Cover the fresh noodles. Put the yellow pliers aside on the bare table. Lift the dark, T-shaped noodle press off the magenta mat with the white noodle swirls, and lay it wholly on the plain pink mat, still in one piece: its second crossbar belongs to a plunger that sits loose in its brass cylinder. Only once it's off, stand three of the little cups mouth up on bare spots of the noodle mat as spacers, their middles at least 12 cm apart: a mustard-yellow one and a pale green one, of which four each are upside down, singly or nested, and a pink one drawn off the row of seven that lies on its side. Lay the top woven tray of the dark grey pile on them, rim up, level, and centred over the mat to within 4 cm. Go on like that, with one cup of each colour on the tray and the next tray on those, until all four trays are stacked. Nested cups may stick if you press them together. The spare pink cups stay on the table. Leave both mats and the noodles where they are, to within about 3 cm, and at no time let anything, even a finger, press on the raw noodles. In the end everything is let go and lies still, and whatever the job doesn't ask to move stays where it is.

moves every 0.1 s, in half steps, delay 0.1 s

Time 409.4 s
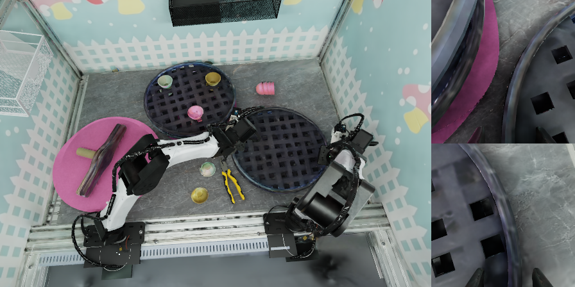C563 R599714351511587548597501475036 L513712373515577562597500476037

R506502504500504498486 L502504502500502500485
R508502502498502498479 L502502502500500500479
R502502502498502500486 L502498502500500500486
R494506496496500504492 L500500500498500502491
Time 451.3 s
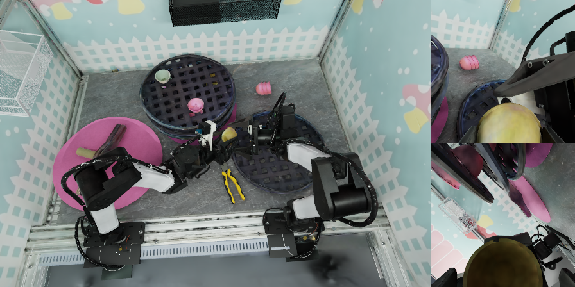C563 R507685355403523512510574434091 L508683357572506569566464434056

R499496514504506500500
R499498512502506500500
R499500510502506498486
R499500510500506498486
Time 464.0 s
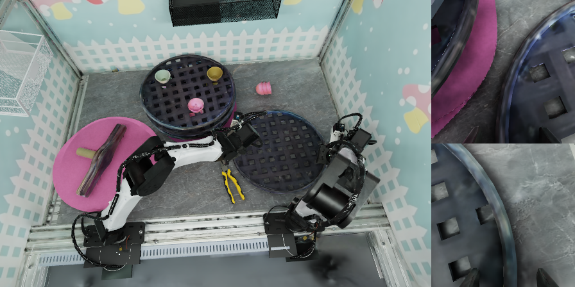C563 R600717353512587548597499478044 L513716371512577563598502480044

R498508500498498502478 L496510496496500500478
R498504500500500502485 L494508498498500500485
R498502502500500502479 L494508498498500500479
R498502500500500500486 L496508498498500500486
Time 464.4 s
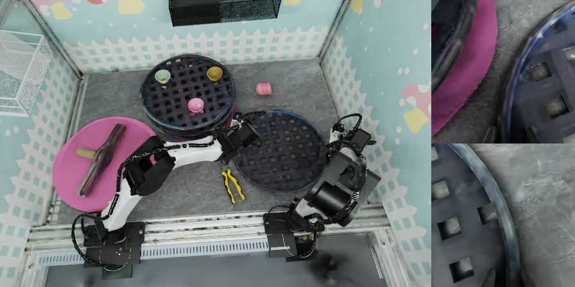C563 R601717353511587548598499478020 L513717371512577562598501480020

R492506496496500504492 L498504496498502500492
R489508489494500506492 L496506494498502502492
R491496489494500506492 L496494494498502502492
R491482491496500506490 L496482494
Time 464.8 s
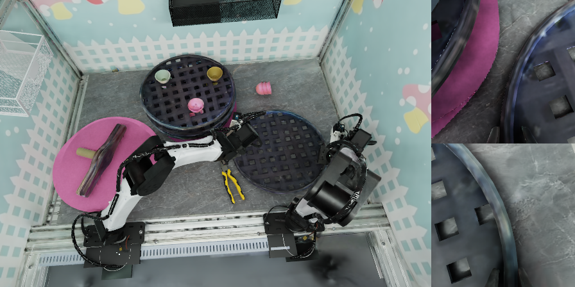C563 R601717353512587548597499478018 L513717371511578562598502480017

R494470496498500504490 L498470496
R498460500500500502490 L502460498498502500490
R496462502 L502460498
R496468504 L500462500
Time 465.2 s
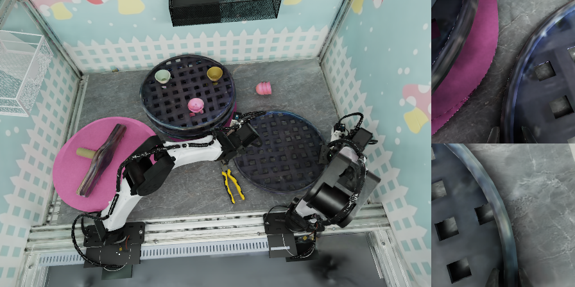C563 R601716352512588545597498477018 L513717370512579560598501480017

R494472506 L498464502
R496474508506498502490 L498464504
R493474510506498502490 L498464504
R493474510506498502490 L498464504
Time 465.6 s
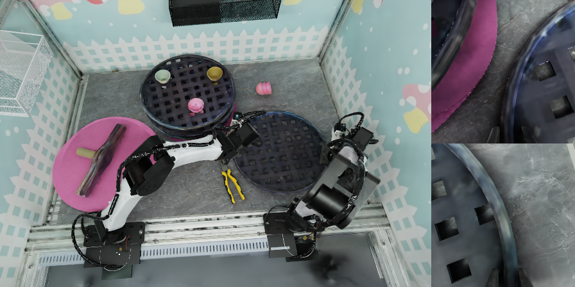C563 R601715351512589545597498477018 L513717370512579560598500480017

R495476510506498502490 L498466504
R495482510506498502490 L500474504
R497490510506498502490 L500480504
R497496510 L500486504
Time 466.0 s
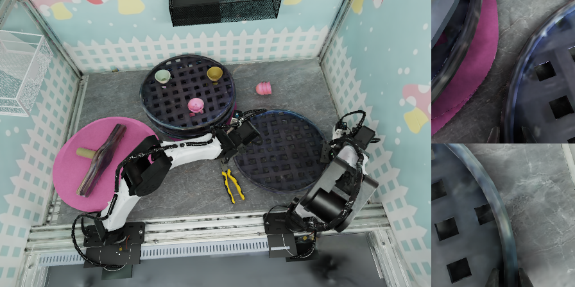C563 R601713352512588545597498477018 L513714370511579560598501480017

R500496508 L502490504
R500498508 L504494502
R502498506 L504496502
R502498506 L504498500
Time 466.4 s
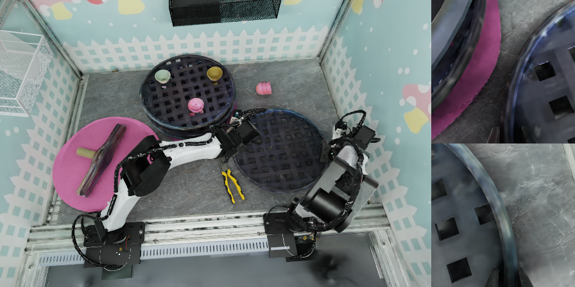C563 R600712352511588546597500478018 L512713371511578561598502480017

R502498504 L504498500
R502498504 L506500500
R502498504 L504500500
L504500498
L504502498
L504502498
L504502498
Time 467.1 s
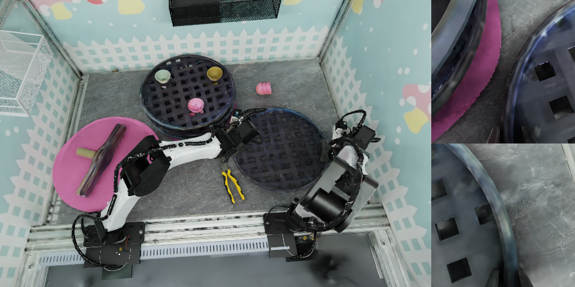C563 R600712353511587547597500478018 L512712371511578562598502480017

L504502496
L504502496
L504502496
hold
R489490485492500505490 L489488491496500506490
R478478471485500511490 L477476485491498511490
R478436473485500511490 L475436484491498511490
R480404475487500509490 L475404484491498511490
R482384475490500507490 L473386484493498514490
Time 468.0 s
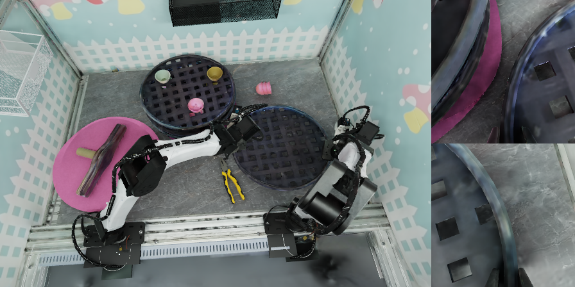C563 R601702353510588546597501478018 L512703371511578561598502480017

R480382473490500507490 L469384480491498515490
R489384477490508505490 L483378487493502510490
R501382482492516503490 L498374494498504504490
R480400505494516500490 L479394515500504500490
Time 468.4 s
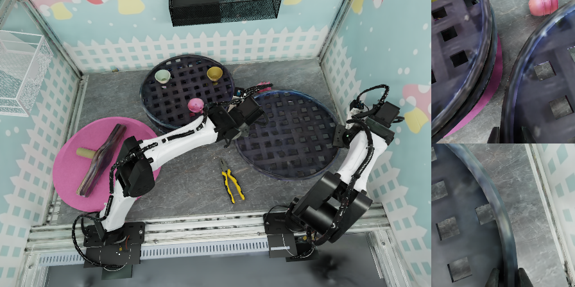C563 R600678355509586549598502478018 L512678373512577563598501480017

R460428524494518496490 L462426530500504496490
R430480536488516497490 L428478536494504500490
R411506541486514499490 L408500536492504502490
R403518546486514501490 L399510540494504502490
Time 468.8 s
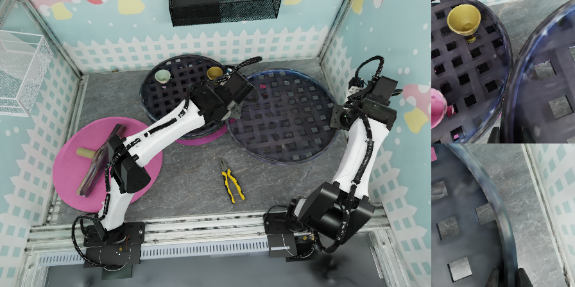C563 R588667364510585552598501480018 L500667381511576564598501482017

R407514552488514497490 L403512548496506500490
R410510559492512496490 L408510554498506500490
R412508563494512496490 L410508559500506500490
R412506563496510494490 L410506559502506500490
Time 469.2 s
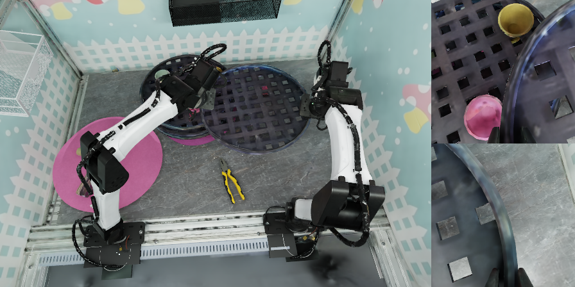C563 R569669374507587549598502482018 L480669389508579561599501485017

R412504565496508494490 L408506558502506498490
R410504565496508494490 L408504560504506498490
R412504565497508492490 L408504560504506498490
R412506561497508492490 L410506559502508500490
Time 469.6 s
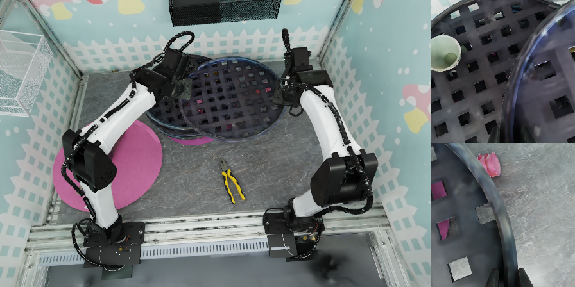C563 R552669385506588548599501485018 L463669397507579561599501487017

R412508557495508492490 L408506558502508500490
R414508555493506490490 L408506558500508500490
R418510555493506488490 L410508561500508498490
R416506565499506490490 L411504571504506498490
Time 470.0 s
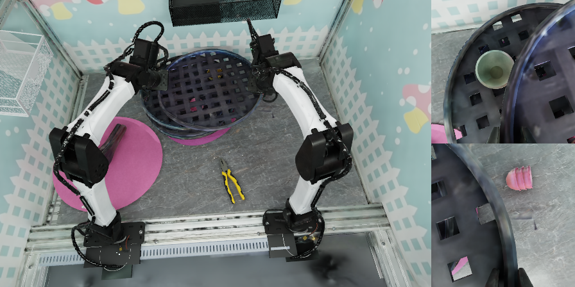C563 R530669398503588547599502488018 L440668407505578562600501491017

R415504573503506490490 L415506579504504496490
R434518564503506490490 L434526570504504496490
R451532553503506490490 L452542557502504496490
R487544521499508488490 L486558533496506496490
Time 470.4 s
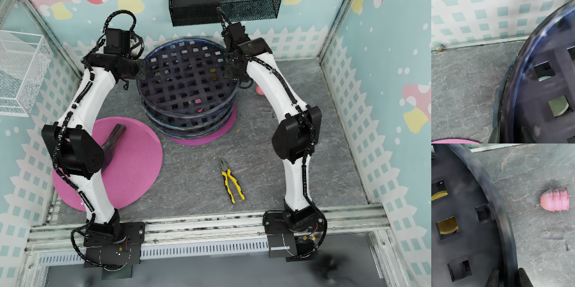C563 R513669410500587550600505491018 L424667417502576565600503493017

R512548507497510486490 L509566521496506494490
R524546497497510486490 L521564513496506494490
R524542497499508486490 L521560511496506494490
R524530499503508486490 L519544511498504494490
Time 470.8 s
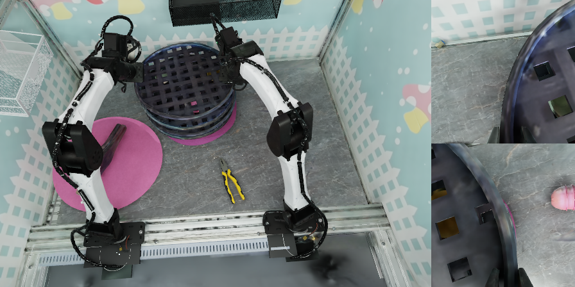C563 R512676410501589546599504491018 L422674417502579562600503493017

R526518502505508486490 L521532513500504494490
R528508502505508484514 L523526513502506494514
R528502502505508484500 L523522513502504492500
R530500502505508484512 L523520513500504492513
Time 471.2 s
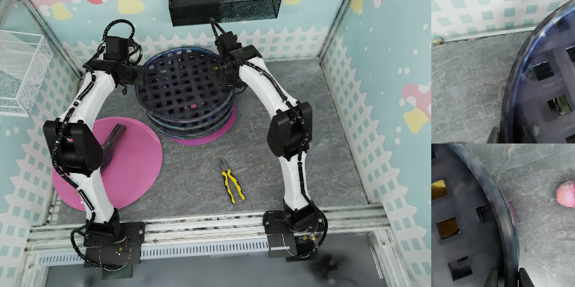C563 R511678410500589546599505491030 L423675418505578563599502490029

R532500500503508484500 L511524509
R539506490499508480513 L502532500492496498513
R545510481493508478513 L498536492488494499512
R543490483495508478507 L498518492488494499507
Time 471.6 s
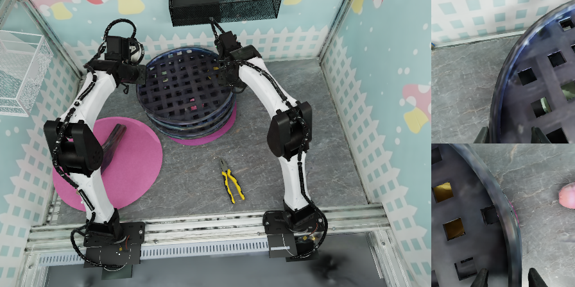C563 R511678410499589546599505491043 L425675418507577563599501488042

R543468485495508478500 L499502490486494499500
R545428485505508484509 L495460486494496500508
R547410483513506487509 L491428483502498498508
R580442435503508482524 L472442436500496498525
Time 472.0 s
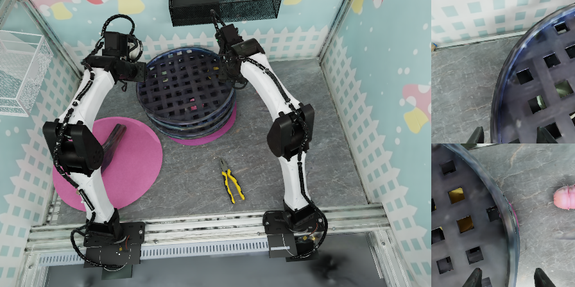C563 R511669409498587549599507491052 L425669417507577563599501487050

R609454391497508480519 L457450391496496498521
R622462373497508480524 L448458371496494498526
R615464387501508482515 L443460380500492500515
R595482424501510484514 L455482415498492500514
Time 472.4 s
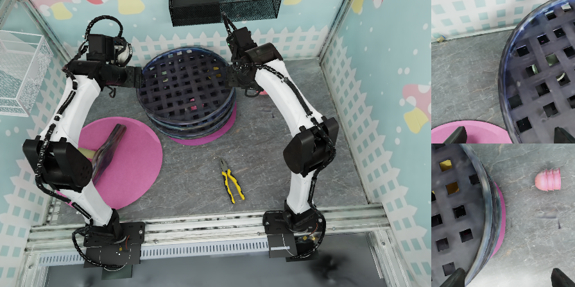C563 R523660390499588548599506492085 L419659400508576564599501487085

R573502448499508482507 L468506440494494500507
R552516475497508482500 L480520471492496500500
R541520488495508482500 L487526483490496499500
R536514496499508484500 L491520491492494500500
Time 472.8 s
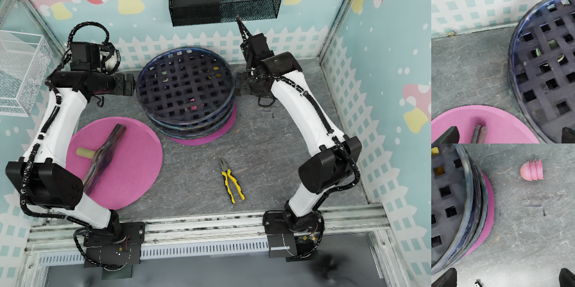C563 R527659384500588548599505491091 L416658393507576564599501487091

R536512498499508484500 L490516493494494498500
R536512498499508484500 L490516493494494498500
R536508498499508484500 L492516494494494498500
R534506498501508486500 L492512494494494498500
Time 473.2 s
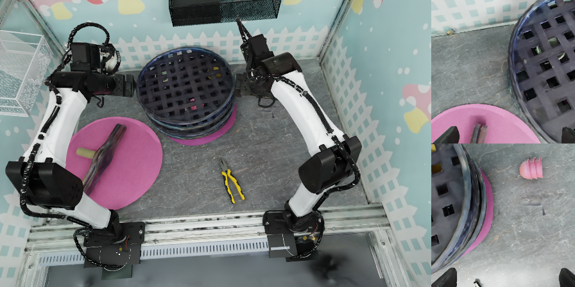C563 R528660384501588548599504491091 L416659393507577563599501487091

R528504498501506488500 L494508496496494500500
R518502497501504490500 L496506498
R510498499500502494500 L496504500
R506498498
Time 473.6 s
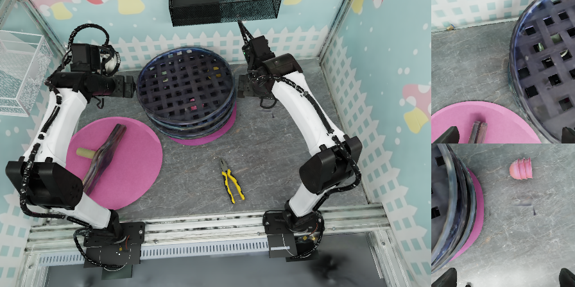C563 R532660384507587548599499488091 L416660392507578562599500489091

hold
hold
hold
hold
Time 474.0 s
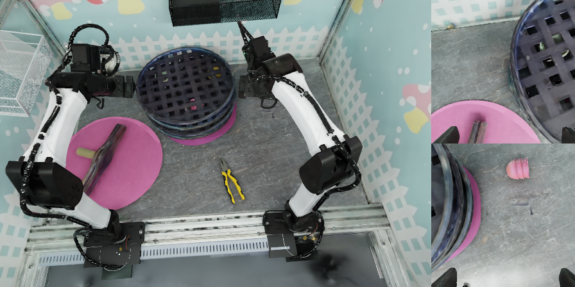C563 R532660383508588548599498488091 L415660392507578562599500490091

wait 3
R498498502
R498498502
R496498502
R496498502
R496498502
hold
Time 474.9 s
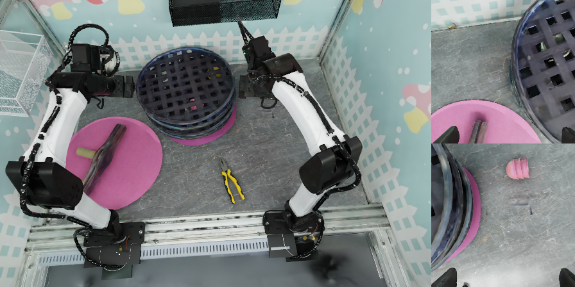C563 R532660384508588548599498488091 L415660392506578562600500490091

hold
hold
hold
hold
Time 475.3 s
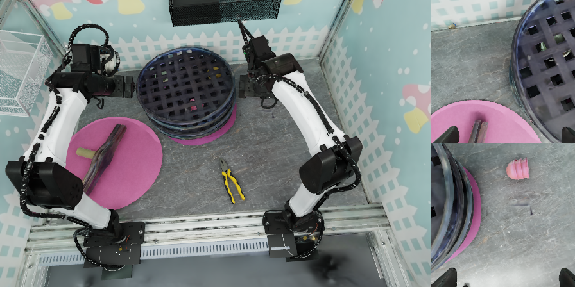C563 R532660384507588548599498488091 L415660392506578562600500490091

hold
hold
hold
hold
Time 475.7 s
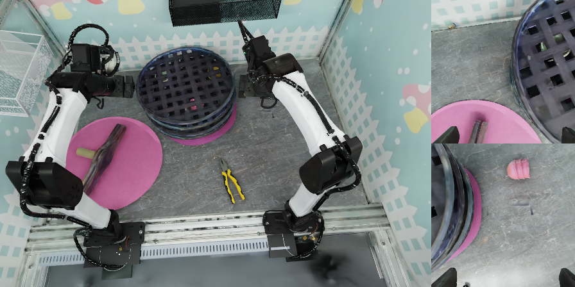C563 R532660384507588548599498488091 L415660392506578562600500490091

hold
hold
hold
hold
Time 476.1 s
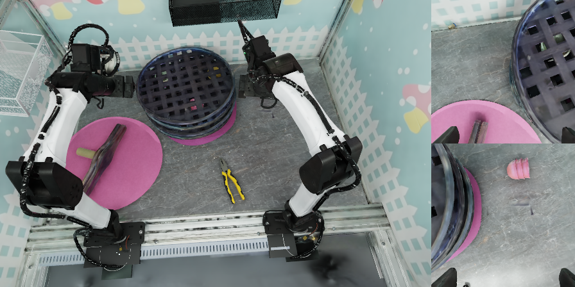C563 R532660384507588548599498488091 L415660392506578562600500490091

done
